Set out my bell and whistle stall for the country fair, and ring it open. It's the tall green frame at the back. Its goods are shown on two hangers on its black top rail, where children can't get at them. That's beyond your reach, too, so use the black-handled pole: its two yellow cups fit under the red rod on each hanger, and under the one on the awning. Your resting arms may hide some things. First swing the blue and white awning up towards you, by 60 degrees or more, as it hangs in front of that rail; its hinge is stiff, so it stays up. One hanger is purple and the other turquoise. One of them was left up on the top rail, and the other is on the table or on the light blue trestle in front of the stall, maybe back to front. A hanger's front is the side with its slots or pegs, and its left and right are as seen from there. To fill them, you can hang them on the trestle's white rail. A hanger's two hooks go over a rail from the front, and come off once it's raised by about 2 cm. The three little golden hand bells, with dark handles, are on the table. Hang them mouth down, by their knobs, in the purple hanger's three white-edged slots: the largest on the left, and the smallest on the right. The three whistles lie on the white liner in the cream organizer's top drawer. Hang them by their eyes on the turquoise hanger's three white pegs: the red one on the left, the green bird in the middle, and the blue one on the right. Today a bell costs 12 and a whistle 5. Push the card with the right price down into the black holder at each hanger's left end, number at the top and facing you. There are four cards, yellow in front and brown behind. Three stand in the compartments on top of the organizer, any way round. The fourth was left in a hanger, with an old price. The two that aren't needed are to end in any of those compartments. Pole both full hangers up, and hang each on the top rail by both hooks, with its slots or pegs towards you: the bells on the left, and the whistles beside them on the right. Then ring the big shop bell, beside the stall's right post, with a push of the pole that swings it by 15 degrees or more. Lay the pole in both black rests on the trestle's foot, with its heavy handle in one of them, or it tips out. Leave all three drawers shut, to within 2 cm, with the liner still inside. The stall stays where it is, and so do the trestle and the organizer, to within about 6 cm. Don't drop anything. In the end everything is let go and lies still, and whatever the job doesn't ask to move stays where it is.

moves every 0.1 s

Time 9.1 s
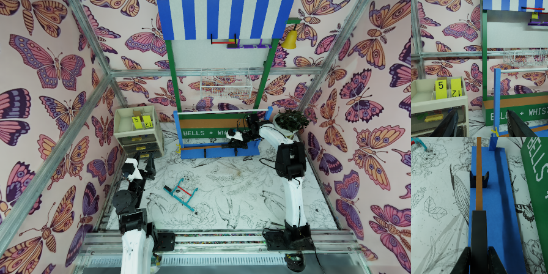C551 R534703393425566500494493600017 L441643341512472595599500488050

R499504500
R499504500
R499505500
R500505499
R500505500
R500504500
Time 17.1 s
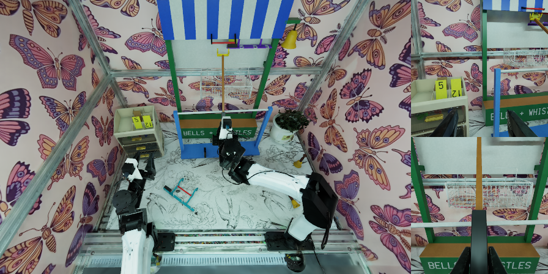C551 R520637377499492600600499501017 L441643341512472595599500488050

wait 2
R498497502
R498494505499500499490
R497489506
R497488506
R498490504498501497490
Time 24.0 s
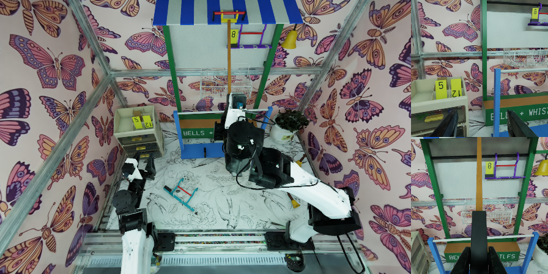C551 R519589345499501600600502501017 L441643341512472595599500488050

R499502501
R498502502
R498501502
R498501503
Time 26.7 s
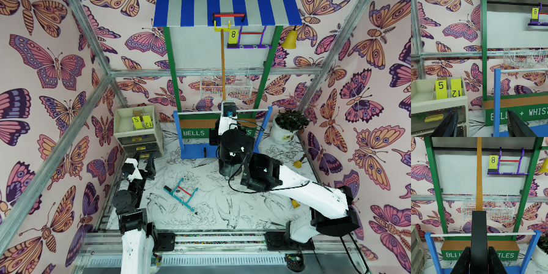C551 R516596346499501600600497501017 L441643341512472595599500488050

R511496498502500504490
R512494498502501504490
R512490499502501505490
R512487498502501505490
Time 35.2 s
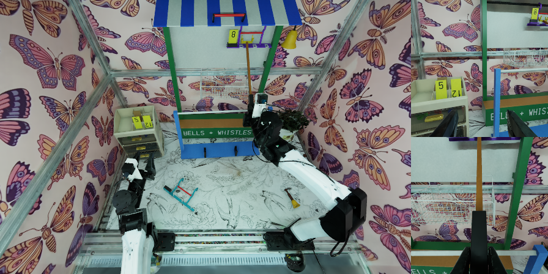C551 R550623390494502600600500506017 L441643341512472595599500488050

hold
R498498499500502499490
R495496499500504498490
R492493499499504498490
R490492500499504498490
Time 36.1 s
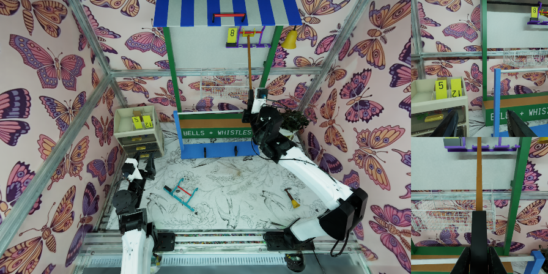C551 R548616388497501600600500503017 L441643341512472595599500488050

R502492499
R504488498500499499490
R503490498
R502494499
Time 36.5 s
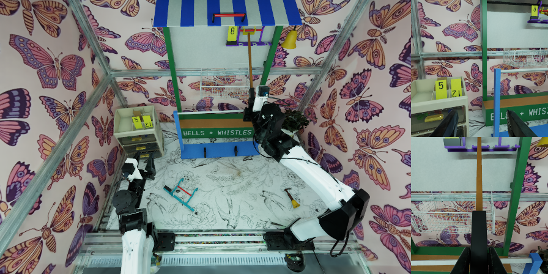C551 R549614388496502600600500504017 L441643341512472595599500488050

R501496498
R501495498
R501495498
R501494498
R501494498
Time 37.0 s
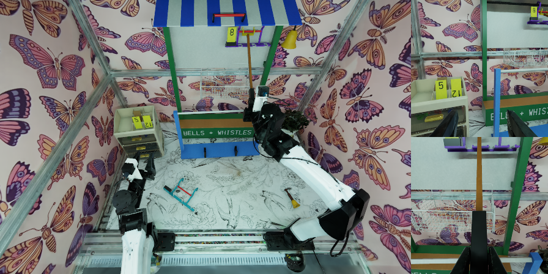C551 R549614388496503600600499504017 L441643341512472595599500488050

R501494498
R501495498
R501497499
hold
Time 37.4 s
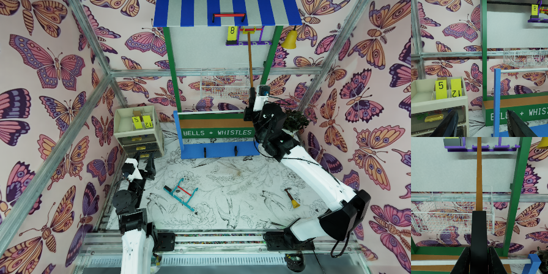C551 R549613388496502600600499504017 L441643341512472595599500488050

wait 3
R498500497500502500490
R497500493500505500490
R495500491500506500490
R492500489500506500490
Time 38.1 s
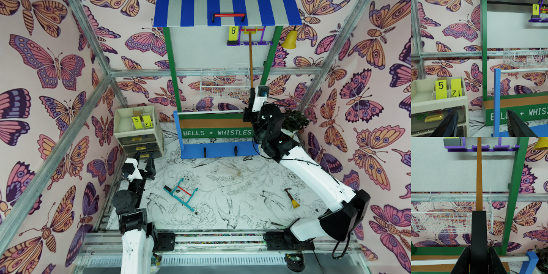C551 R548613386499501600600499501017 L441643341512472595599500488050

R492500488500505500490
R493500488500506500490
R496500483500505500490
R499499477500505501490
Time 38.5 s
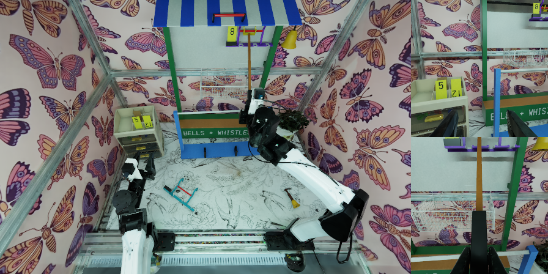C551 R545612382502501600600499498017 L441643341512472595599500488050

R500506469500504501490
R499517463499504501490
R493536458496503500490
R487546455495502499490
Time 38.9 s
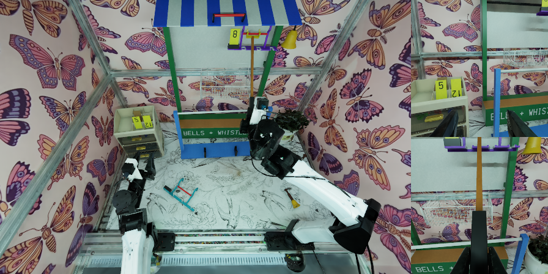C551 R544613369502500600600500498017 L441643341512472595599500488050

R487553453495501499490
R490553452496501500490
R496552452497502502490
R500551453497502502490
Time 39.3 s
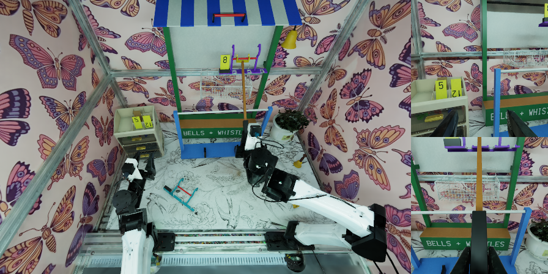C551 R540626354498503600600498502017 L441643341512472595599500488050

R504554454498502502490
R507557456497502502490
R510563458497502501490
R512565460497502501490
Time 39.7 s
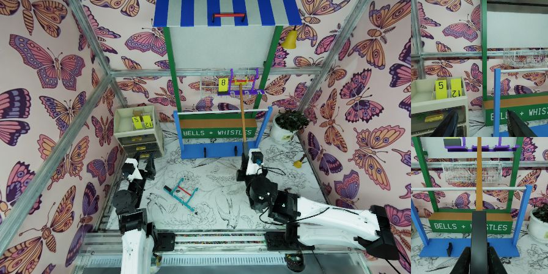C551 R540643336493506600600500507017 L441643341512472595599500488050

R516570464497502501490
R519573467497502501490
R522574476497503499490
R524575483498504497490
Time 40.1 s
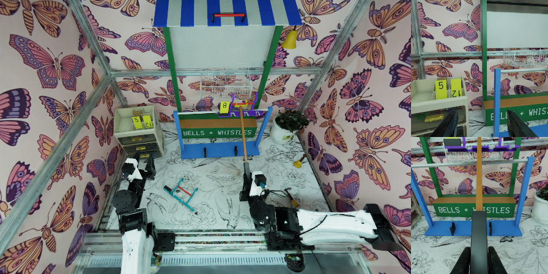C551 R544663326489509599599504510017 L441643341512472595599500488050

R525568493498505495490
R524559499498506494490
R519541503499505496490
R514530505500505496490
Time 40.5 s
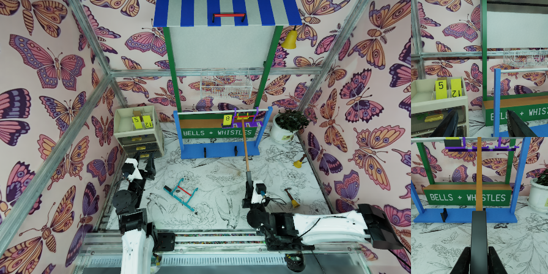C551 R549677325491511599600502508017 L441643341512472595599500488050

R511524507500504496490
R508520508500503495490
R506517509500501494490
R505515509500501493490
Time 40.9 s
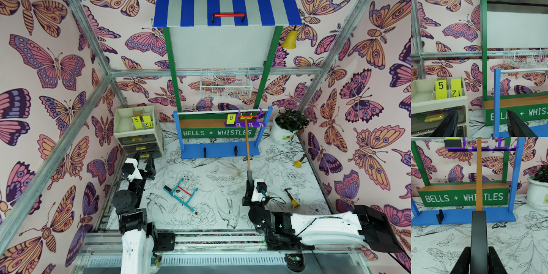C551 R550679328494510599600504506017 L441643341512472595599500488050

R504514510500500493490
R503514511499500493490
R505516512499501492490
R507518512498501491490
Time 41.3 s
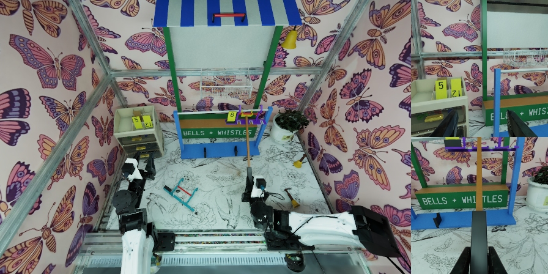C551 R550679332495510599600504504017 L441643341512472595599500488050

R506518507498501491490
R505517503498500492490
R504517499498500493490
R505518499498500493490
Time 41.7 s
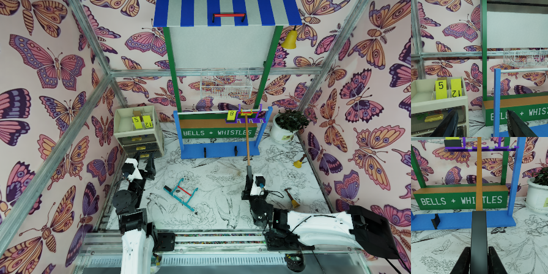C551 R550679334495509599600504504017 L441643341512472595599500488050

R506518499498501492490
R506519499498501492490
R505515499498501493490
R504508499499501496490
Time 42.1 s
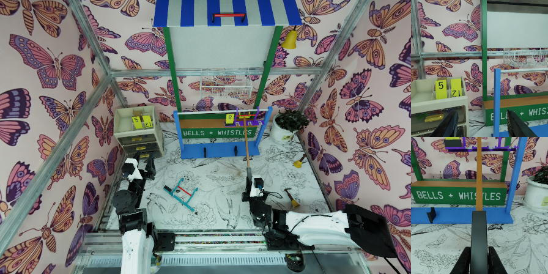C551 R551683334496511599600498505017 L441643341512472595599500488050

R503502500
R502502500
R502502500
R502501500
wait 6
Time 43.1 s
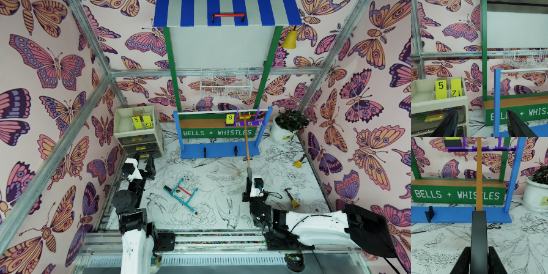C551 R552684334497512599600497504017 L441643341512472595599500488050

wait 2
R499502503499498501490
R497503506498497501490
R497504508497496502490
R494504509497494503490
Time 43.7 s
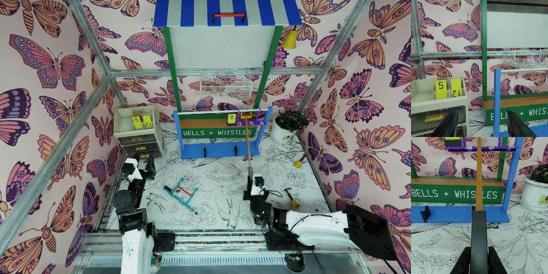C551 R553685336498513599600496503017 L441643341512472595599500488050

R493503508497494503490
R493503508497493504490
R492501506497494504490
R493500506498495504490
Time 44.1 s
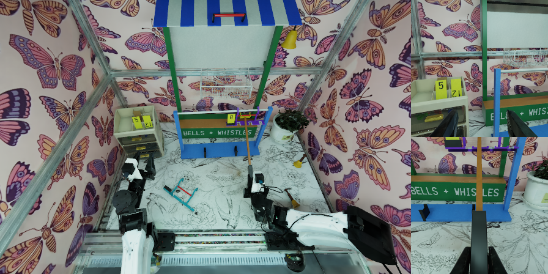C551 R554686338496516599600497504017 L441643341512472595599500488050

R494499505499496504490
R495497506499496505490
R495496504500497505490
R493495502500496505490
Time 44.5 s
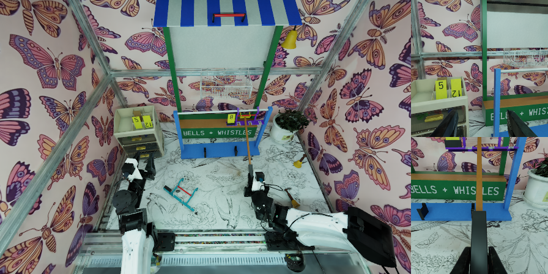C551 R555687340496518598600498505017 L441643341512472595599500488050

R492495500501496504490
R493495500501497504490
R494495500501497504490
R494495501501497504490
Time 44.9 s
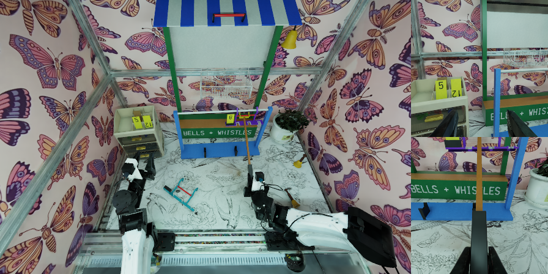C551 R554687340495518598600498506017 L441643341512472595599500488050

R494495501501498504490
R496495501501498504490
R497496500501499503490
R498496500
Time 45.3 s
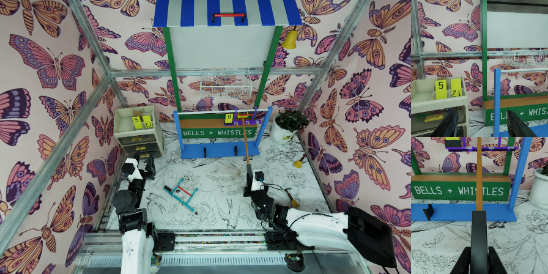C551 R553686340492517598600500508017 L441643341512472595599500488050

R499497500
hold
hold
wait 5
R499501500501501500490
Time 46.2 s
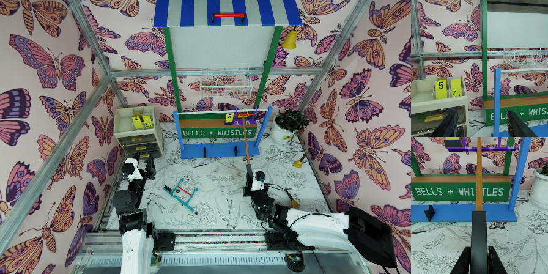C551 R553686340492517598600501508017 L441643341512472595599500488050

R498503500501502500490
R498506500501503499490
R498509500501502498490
R499509500
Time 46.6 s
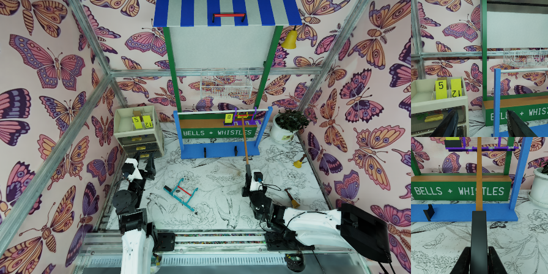C551 R552688340493517598600501507017 L441643341512472595599500488050

R501509501501502499490
R503511500
R505514500500502498490
R506515498500502497490
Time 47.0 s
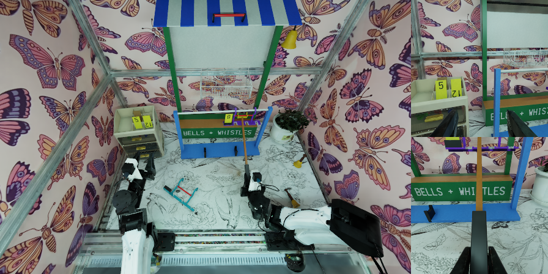C551 R551689341493516599600502506017 L441643341512472595599500488050

R505515497500501497490
R505512497500501497490
R505513497499501496490
R505514496499501495490
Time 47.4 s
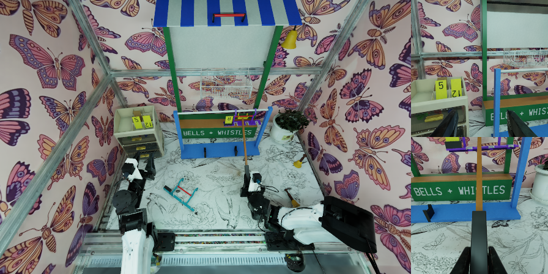C551 R551691341494515599600504506017 L441643341512472595599500488050

R505517496498501494490
R506516495498500494490
R506513496498500494490
R506511496498500494490
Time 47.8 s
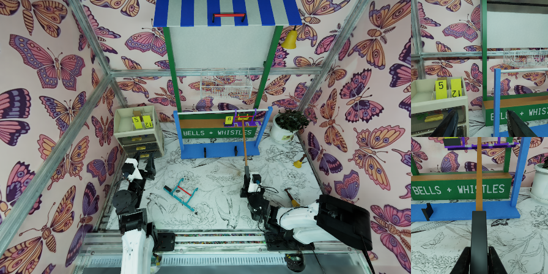C551 R551692341494515599600503505017 L441643341512472595599500488050

R505511496498500494490
R505511496498500494490
R505511496498500494490
R504510497498500495490
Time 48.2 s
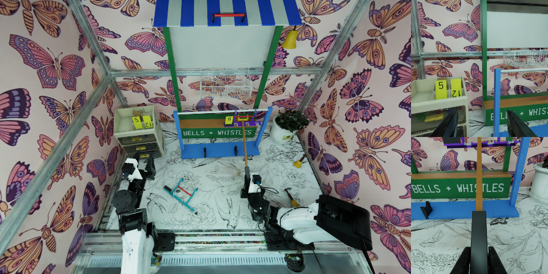C551 R552693340494516599600502506017 L441643341512472595599500488050

R503507498499500496490
R502505499499500497490
R501503499
hold
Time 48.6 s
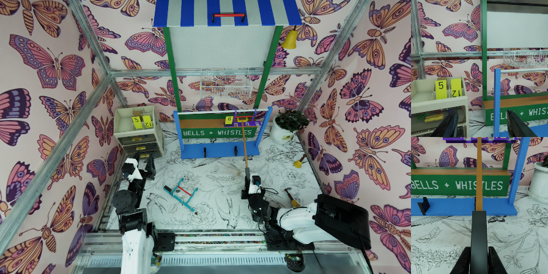C551 R552695340495517598600499506017 L441643341512472595599500488050

hold
R502504495499501499490
R503507490499501498490
R503506488
R504503490
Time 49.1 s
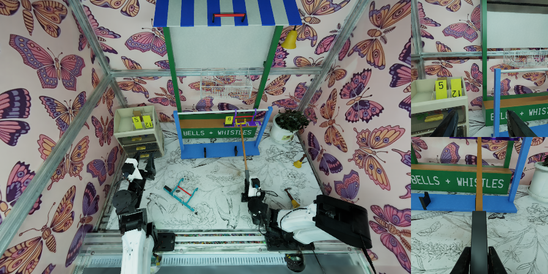C551 R552696337494518598600495507017 L441643341512472595599500488050

R505499493
R505496494
R505496495
R505496495
